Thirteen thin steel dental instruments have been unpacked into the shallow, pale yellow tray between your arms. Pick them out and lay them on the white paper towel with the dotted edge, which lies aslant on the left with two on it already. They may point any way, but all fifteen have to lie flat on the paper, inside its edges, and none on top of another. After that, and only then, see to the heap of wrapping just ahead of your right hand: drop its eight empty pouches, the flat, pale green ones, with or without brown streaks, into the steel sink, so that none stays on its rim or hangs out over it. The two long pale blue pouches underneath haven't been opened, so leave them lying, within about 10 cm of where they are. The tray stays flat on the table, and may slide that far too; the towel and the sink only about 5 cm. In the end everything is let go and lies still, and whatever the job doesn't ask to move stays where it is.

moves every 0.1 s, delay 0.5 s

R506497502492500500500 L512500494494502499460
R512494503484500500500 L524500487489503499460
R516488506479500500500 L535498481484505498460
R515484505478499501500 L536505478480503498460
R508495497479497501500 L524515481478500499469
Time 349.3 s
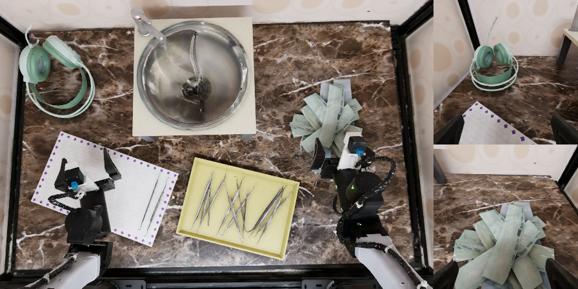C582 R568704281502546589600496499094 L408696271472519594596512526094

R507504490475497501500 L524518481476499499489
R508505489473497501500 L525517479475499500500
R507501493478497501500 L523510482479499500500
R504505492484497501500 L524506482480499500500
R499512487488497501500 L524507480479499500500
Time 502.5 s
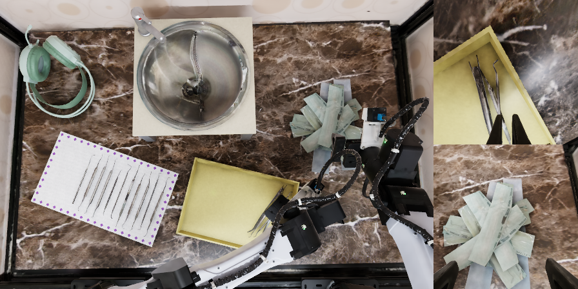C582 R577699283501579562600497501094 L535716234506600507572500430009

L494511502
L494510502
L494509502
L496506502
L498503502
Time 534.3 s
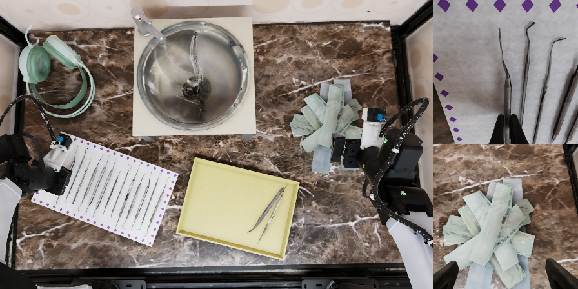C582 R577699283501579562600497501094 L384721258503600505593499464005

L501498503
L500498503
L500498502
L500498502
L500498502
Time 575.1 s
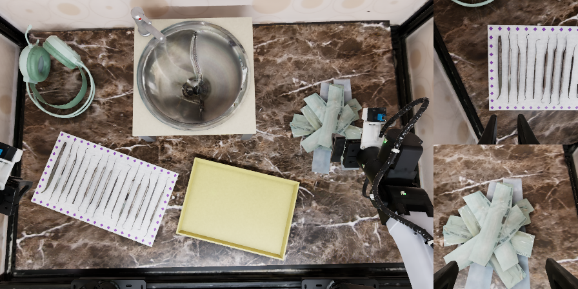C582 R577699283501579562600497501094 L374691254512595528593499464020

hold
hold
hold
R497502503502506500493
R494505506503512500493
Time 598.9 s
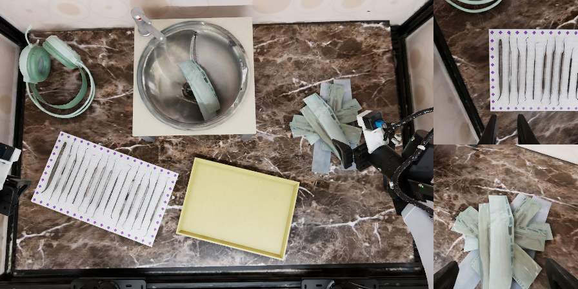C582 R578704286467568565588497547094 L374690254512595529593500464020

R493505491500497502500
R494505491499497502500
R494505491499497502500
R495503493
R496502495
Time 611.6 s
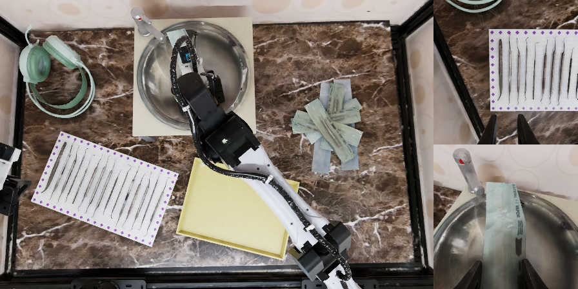C582 R476676316475561575595500531042 L374690254512595529593500464020

R504515505500503497490
R504510503500502498490
R503505502
R502501501
R501498501
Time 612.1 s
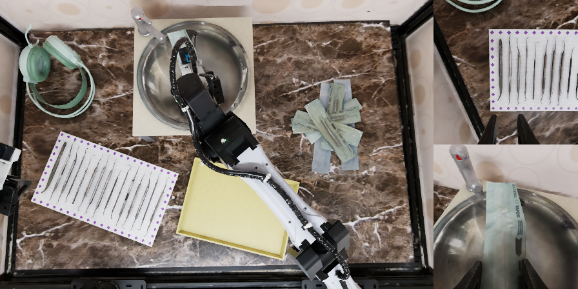C582 R476679316477562575596499529042 L374690254512595529593500464020

R501497501
R501497500
R501498500
R501498500
R500498500
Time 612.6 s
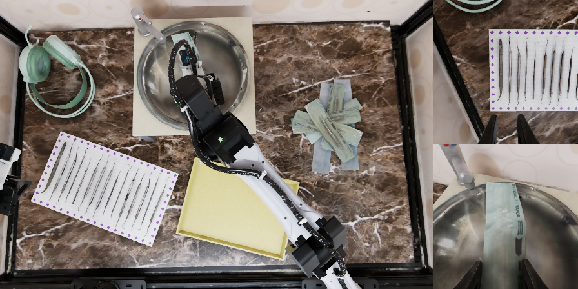C582 R477682317480562576596497528042 L374690254512595529593500464020

R501498500
R501498500
R501498500
R500498500500500500540
R500498500500500500540
R500498500500500500540
R500498500500500500514
R500498500500500500507
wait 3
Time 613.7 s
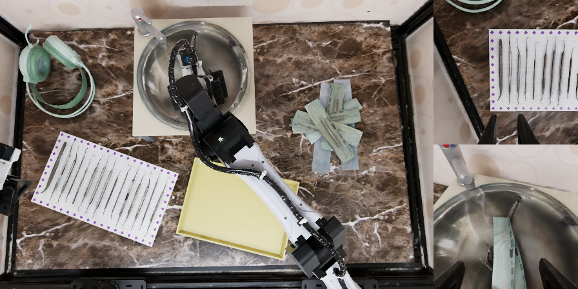C582 R477682317480562576596497528087 L374690254512595529593500464020

R500498500
R500498500
R507489493
R513479485500498500500
R529469475499497500500
R540453469501496501500
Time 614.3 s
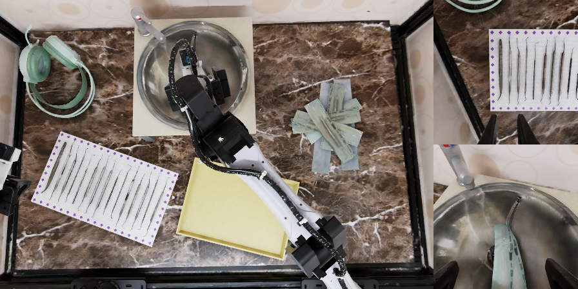C582 R477682317480562576596497528094 L374690254512595529593500464020

R545450473503495503500
R546456481504496503500
R541472486503495503500
R539490488501494501500
R538498488500494500500
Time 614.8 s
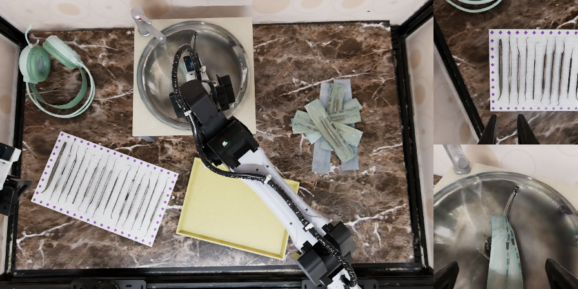C582 R483681310481567572596496529094 L374690254512595529593500464020

R539497489501494501500
R538491490503493502500
R538489490504493502500
R537489490504493502500
R537492490504492502500
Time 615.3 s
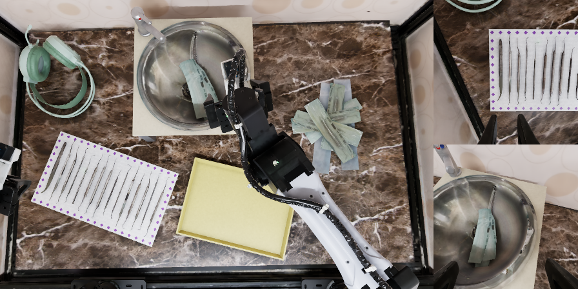C582 R503672303479566572595497531094 L374690254512595529593500464020

R537496489503492502500
R536498489502492501500
R534502488502492501500
R533505486503491501500
R533509485502491501500
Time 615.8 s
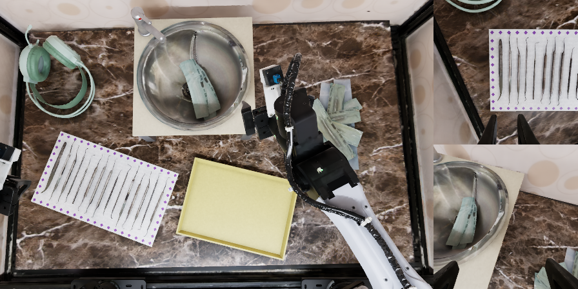C582 R521671300477567571594497533094 L374690254512595529593500464020

R531512485503491501500
R528513486503491501500
R526515485503491501500
R525518485503491501500
R524520485504491502500
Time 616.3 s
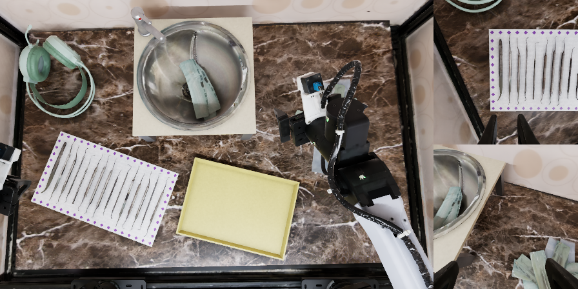C582 R540675296475568569594498535094 L374690254512595529593500464020

R522522484504490502500
R521523485504490501500
R520522485504490501500
R520522485504490501500
R520524485504490501500
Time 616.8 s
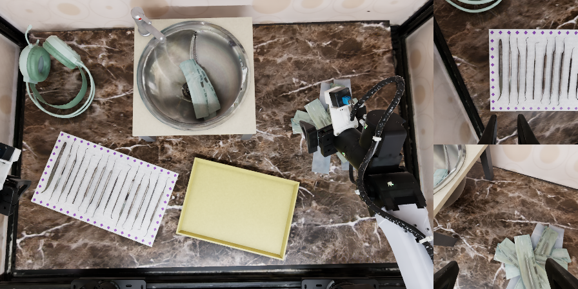C582 R555684291473569567592499538094 L374690254512595529593500464020

R518524486504491501500
R513524487503491501500
R508524488501491502500
R502520490501492502500
R500519489500493502500
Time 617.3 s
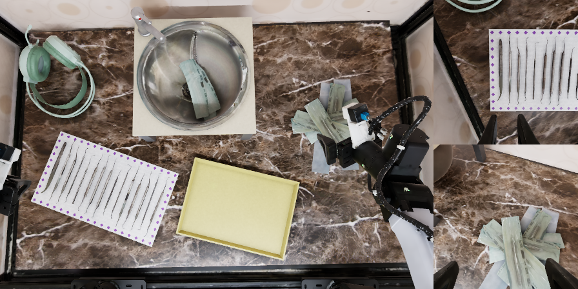C582 R568694286471569566591499542094 L374690254512595529593500464020

R499518489500493502500
R501518489499494503500
R500519489498495503500
R498518489498495503500
R497517489498495503500
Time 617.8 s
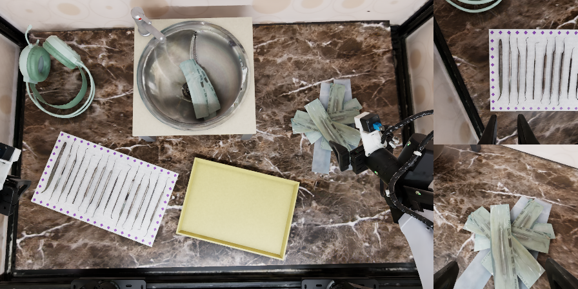C582 R574700284469568567589496545094 L374690254512595529593500464020

R498517489498495503500
R498517488498495503500
R496516489498495503500
R493514489498496503500
R492512490498496504500
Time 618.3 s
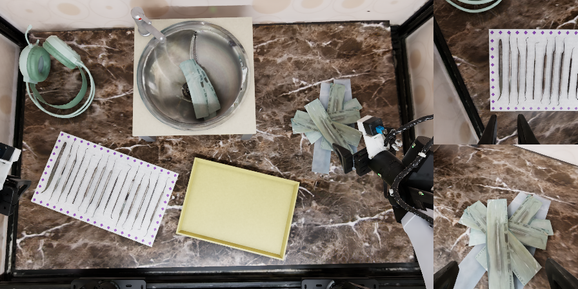C582 R577702283468568566588496547094 L374690254512595529593500464020

R492512490498496504500
R492511491498496504500
R492511491498497503500
R493510492498497503500
R495506495499498502500
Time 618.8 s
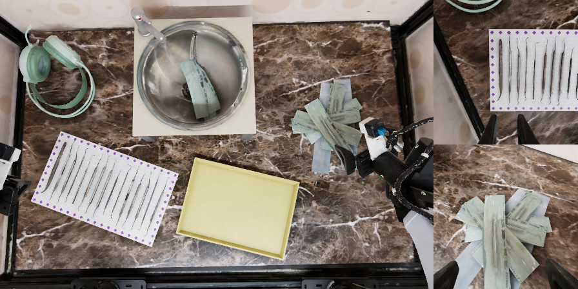C582 R579704282468568566588495548094 L374690254512595529593500464020

R498501498
R499500499
hold
hold
R495505509500499500481
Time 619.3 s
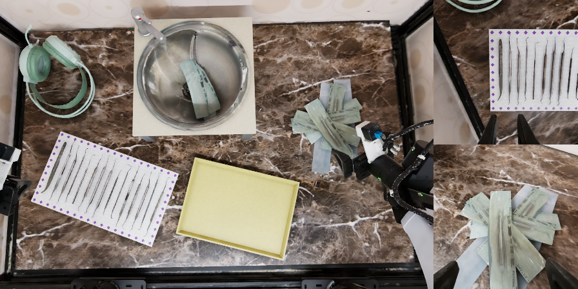C582 R577707280464568564586499550094 L374690254512595529593500464020

R489511518500498500481
R488515522499498500489
R487512524501498499500
R494505522503500499500
R498505518504501498500
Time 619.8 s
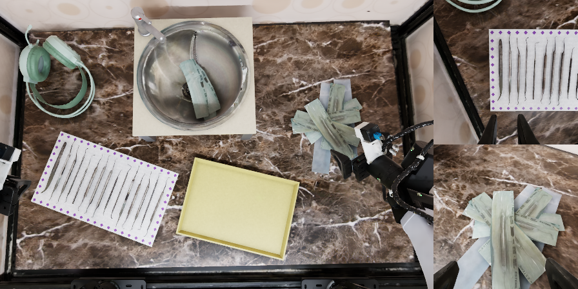C582 R577707280463567564586499551086 L374690254512595529593500464020

R501507514503502498500
R500508512502502498500
R500507509
R500508507
R500508505
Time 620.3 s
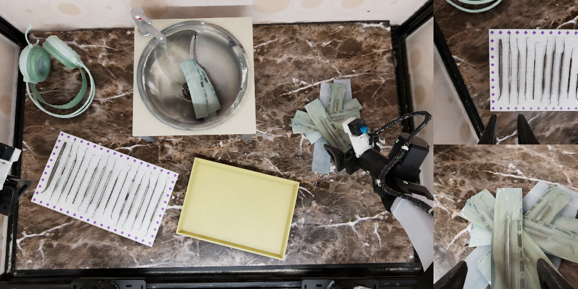C582 R573715285460568561584501555075 L374690254512595529593500464020

R500509504
R500510502
R499511502
R499511501
R499508501
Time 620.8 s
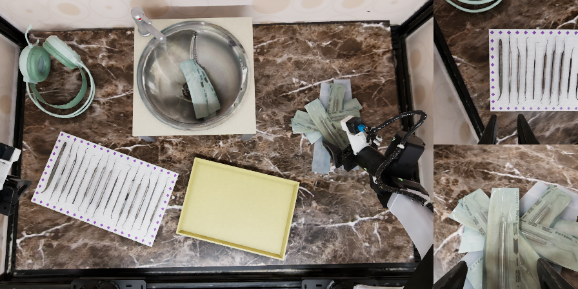C582 R573718287460567563584499555075 L374690254512595529593500464020

R499505502
R500503502
R499504502
R499504501
R499504501
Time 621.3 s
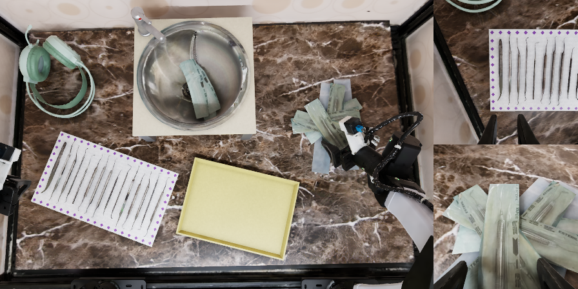C582 R573721287460567563584499555075 L374690254512595529593500464020

R500503501
R500503501
R501502500
hold
hold
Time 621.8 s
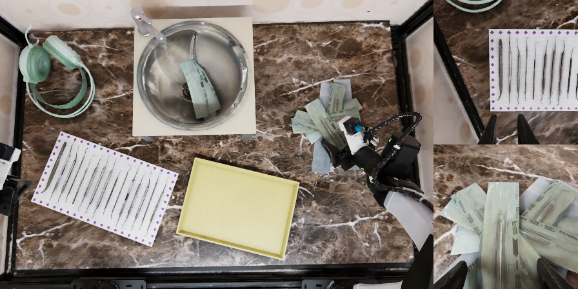C582 R573721287461567563584498554075 L374690254512595529593500464020

hold
hold
hold
hold
hold
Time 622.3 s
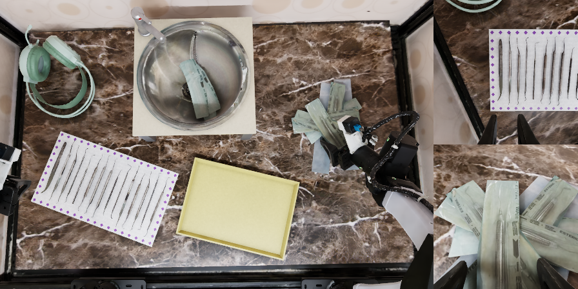C582 R573721288462567563585498553075 L374690254512595529593500464020

hold
R500501499499500500460
R501501499500500500460
R499501498499500501472
R499501498499499501487
R499501499499499501487
R499501499499499501487
R499501498
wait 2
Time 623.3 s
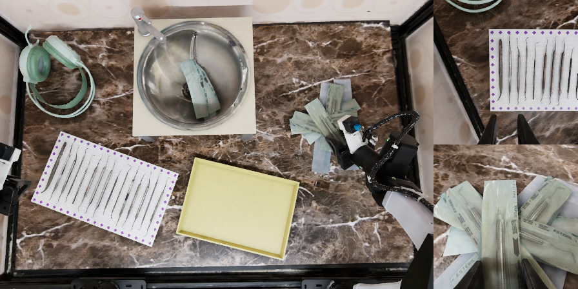C582 R573721288462568563585498553042 L374690254512595529593500464020

R498501499
R498501499
R498501499
R498491501
R497481503
R496464504
R495447506
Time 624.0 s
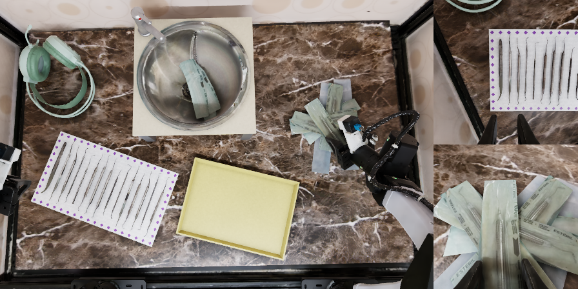C582 R573721288462568563585498553042 L374690254512595529593500464020

R495434508505500499490
R497426511508500498490
R498444508507501499490
R499464506505501499490
R499479504504501499490
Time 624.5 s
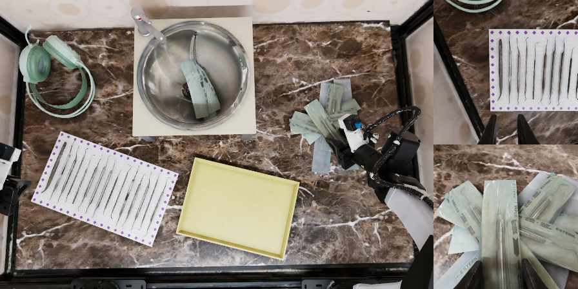C582 R573719286460571558585504553042 L374690254512595529593500464020

R499481506506501499490
R500478509508501498490
R500478511509501498490
R501478511509500498490
R502481510508500498490
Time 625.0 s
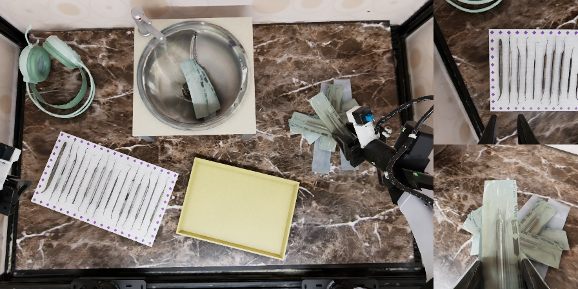C582 R572706287460571558584504553042 L374690254512595529593500464020

R502487508505500498490
R502493505503500498490
R501498503
hold
hold
